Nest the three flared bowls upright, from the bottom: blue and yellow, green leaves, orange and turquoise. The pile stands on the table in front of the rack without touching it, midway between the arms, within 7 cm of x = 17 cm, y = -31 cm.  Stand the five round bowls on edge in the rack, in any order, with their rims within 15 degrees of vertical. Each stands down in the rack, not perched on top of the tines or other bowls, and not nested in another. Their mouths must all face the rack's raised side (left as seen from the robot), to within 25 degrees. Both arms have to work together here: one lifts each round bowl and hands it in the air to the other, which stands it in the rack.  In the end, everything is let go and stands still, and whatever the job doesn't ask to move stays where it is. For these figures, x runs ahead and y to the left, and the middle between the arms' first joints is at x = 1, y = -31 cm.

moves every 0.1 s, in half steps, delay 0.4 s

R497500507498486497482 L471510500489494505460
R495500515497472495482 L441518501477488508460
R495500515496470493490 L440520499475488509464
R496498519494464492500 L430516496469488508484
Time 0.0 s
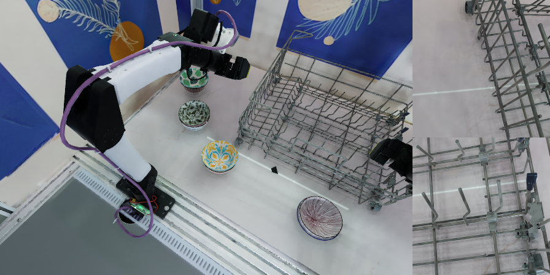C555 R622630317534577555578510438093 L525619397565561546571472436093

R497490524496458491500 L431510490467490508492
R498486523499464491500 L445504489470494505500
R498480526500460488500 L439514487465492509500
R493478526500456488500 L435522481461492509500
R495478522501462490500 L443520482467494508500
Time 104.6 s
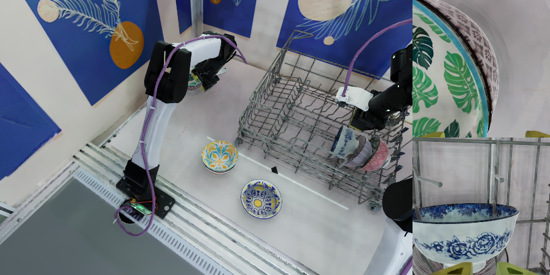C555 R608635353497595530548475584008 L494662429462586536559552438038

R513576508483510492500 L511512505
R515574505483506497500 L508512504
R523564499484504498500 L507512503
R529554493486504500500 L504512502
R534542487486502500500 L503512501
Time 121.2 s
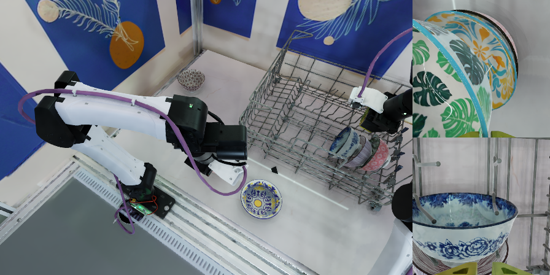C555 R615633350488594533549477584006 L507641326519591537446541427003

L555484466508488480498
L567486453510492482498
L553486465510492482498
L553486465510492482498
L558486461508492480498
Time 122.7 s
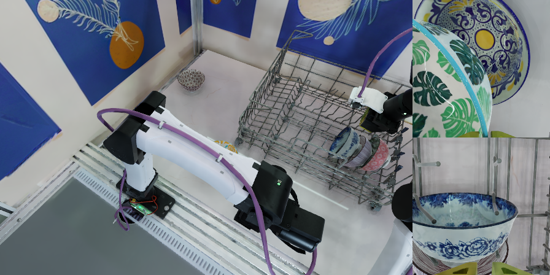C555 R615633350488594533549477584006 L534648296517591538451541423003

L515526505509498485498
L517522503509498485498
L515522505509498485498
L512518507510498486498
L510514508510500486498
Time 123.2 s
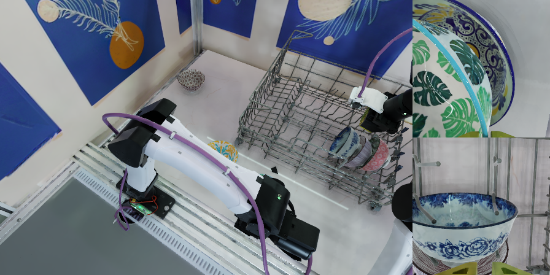C555 R615633350488594533549477584006 L535656295517591538452541423003

L510512508510500486498
L510512508511500488498
L510512508511500488498
L510512508511500488498
L507508507511500488498
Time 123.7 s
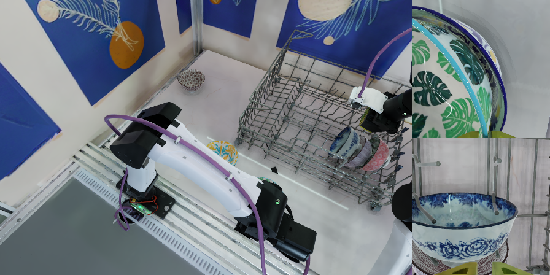C555 R615633350488594533549477584006 L535660294518591537452542422003

L507504507511500488498
L509500506509498489498
L507498507509500489498
L507498507509500489498
L507498507509500489498
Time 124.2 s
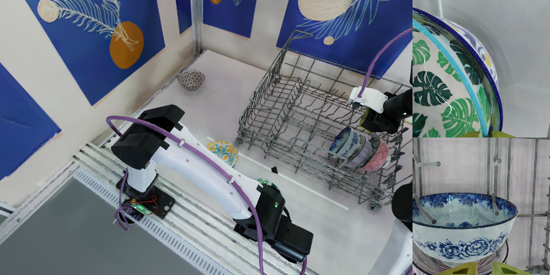C555 R615633350488594533549477584006 L535663295518591538452542423003

L506496506508498490498
L505494504506498491498
L505494504503498493498
L503494505
L502494503
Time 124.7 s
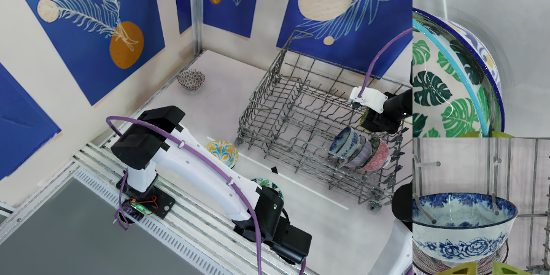C555 R615633350488594533549477584006 L535664295520589540453545424003

L501494502
L501494502
L498494501
L500494500
L500496500
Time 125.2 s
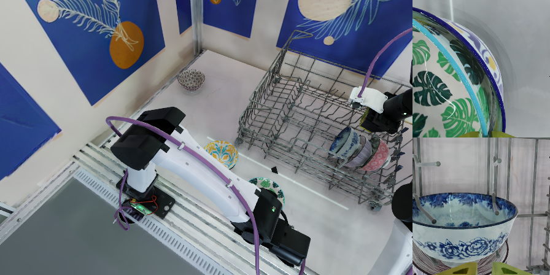C555 R615633350488594533549477584006 L536664295522588542455547424003

L500496500
L502496499
L502496499
L502496499
L502496499
L502496499
L502496499499500498524
L502496499499500498524
L500496500500500500517
L498502497
L497506495
L497506495
L491488487
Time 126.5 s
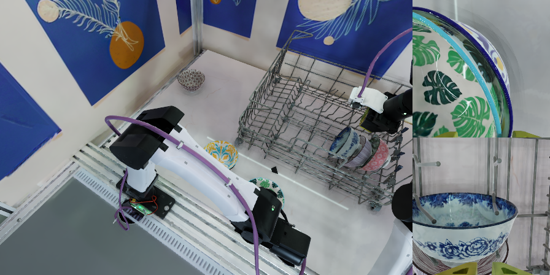C555 R615633350488594533549477584006 L537662296524587543456549425025

L487472480
L481456472
L472450473499500506500
L457460511500496507512
L442470550499490510512
L434476577499486510507
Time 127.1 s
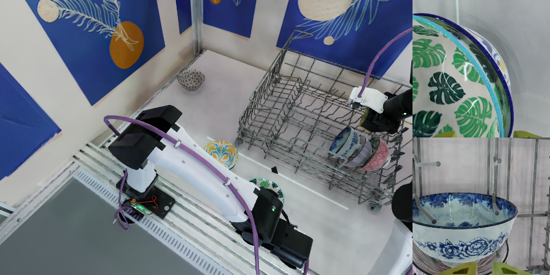C555 R615633350488594533549477584006 L538660294526587542457549425026

L441490567500488512500
L444502568500490514500
L445510570498490516500
L439510581498490516500
L451506561499494513500
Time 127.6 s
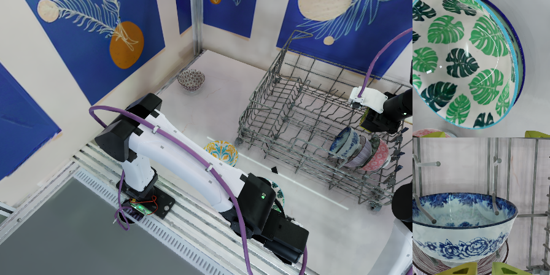C555 R615633350488594533549477584006 L533651297527587541461549422038

L454504557498496511500
L451506561497496514500
L443508573495494515500
L455508556496496512500
L455508551496500512500
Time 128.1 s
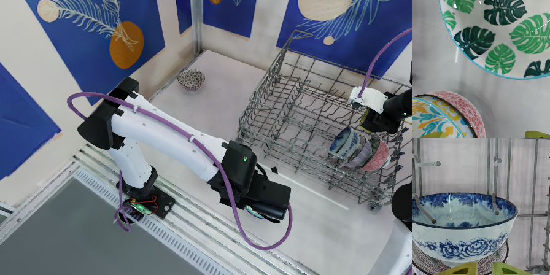C555 R615633350488594533549477584006 L526649311522587543469548418038

L454510557494498513500
L447510568494496513500
L460508552495498511500
L463510546494502509500
L461512550492500510500
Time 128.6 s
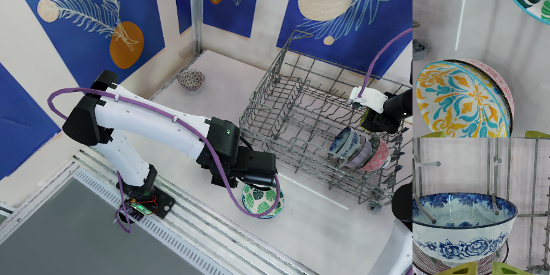C555 R615633350488594533549477584006 L519647324518588544475547415038

L452512565491498511500
L466508546493500507500
L471510543493504507500
L471510548490502507500
L465510564490498507500
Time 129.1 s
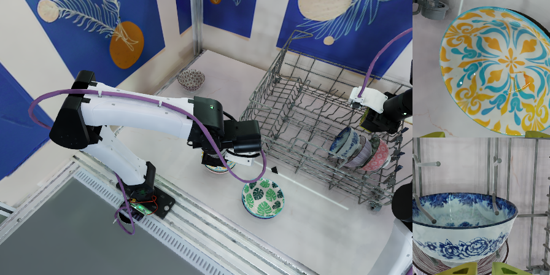C555 R615633350488594533549477584006 L511646338512589544482545413038

L475510545492502503500
L480508542491506501500
L480506549491504501500
L472506566491498501500
L486504548493502500500
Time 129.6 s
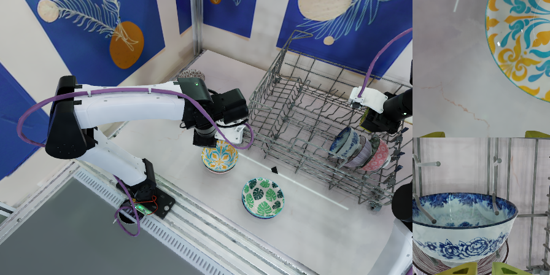C555 R615633350488594533549477584006 L503645352505590543489543411038

L497502550493506497500
L502498561492504496500
L498496580492500496500
L505498562495502496500
L516498561494506494500
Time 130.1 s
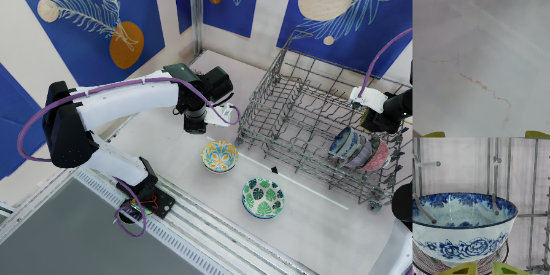C555 R615633350488594533549477584006 L495644362500591541495541409038

L519496569494504494500
L521494589494498494500
L519500569495500496500
L520500566494500494500
L517500570494500494500
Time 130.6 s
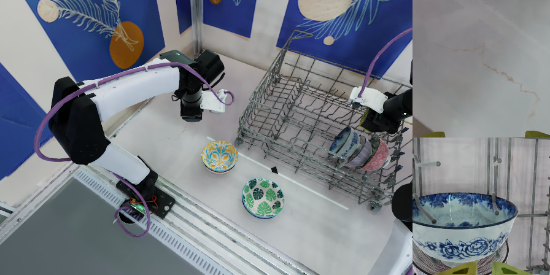C555 R615633350488594533549477584006 L491643374498592539500539408038

L515496588494496494500
L511506564493498497500
L512508562491498497500
L511506564489498498500
L508504578489494498500
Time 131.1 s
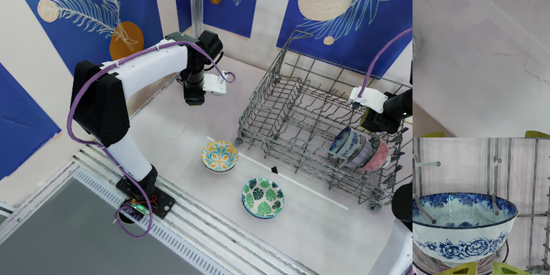C555 R615633350488594533549477584006 L492640390496592539507539408038

L504514557487496499500
L502518539484498501500
L503520529484500501500
L504518531486500500500
L503522527486500500500
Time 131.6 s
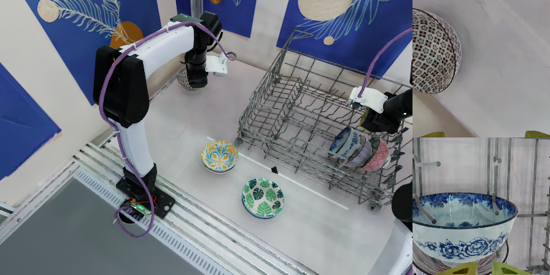C555 R615633350488594533549477584006 L493637407495591541514541410038

L502524521483502499500
L503524515484502498500
L502526513486502500500
L502526511486502500500
L503526512486502500500
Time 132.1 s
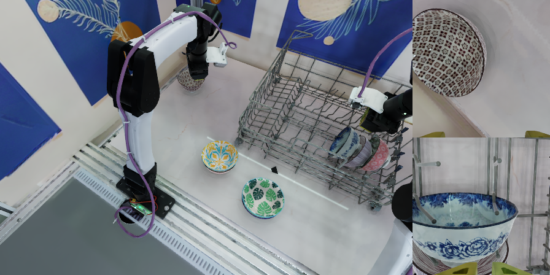C555 R615633350488594533549477584006 L493636415493592539518540410038

L503526512486502500500
L503528508486502500500
L503528501486502500500
L502530496486504500500
L502530496487504499500
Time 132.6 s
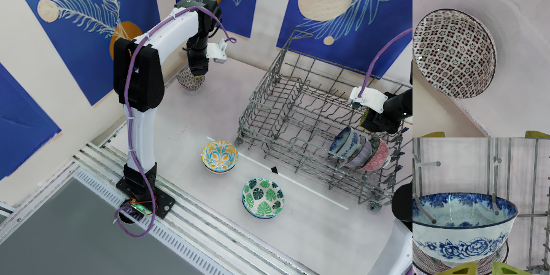C555 R615633350488594533549477584006 L493635419492592538519539410038

L503530498487504499500
L503530498487504499500
L503526498490504499500
L503516498493504500500
L503504498
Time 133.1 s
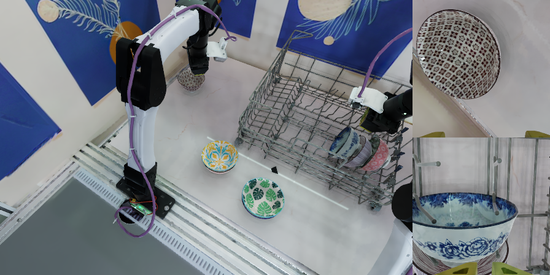C555 R615633350488594533549477584006 L493635420492592537520538410038

hold
hold
hold
hold
L491528508
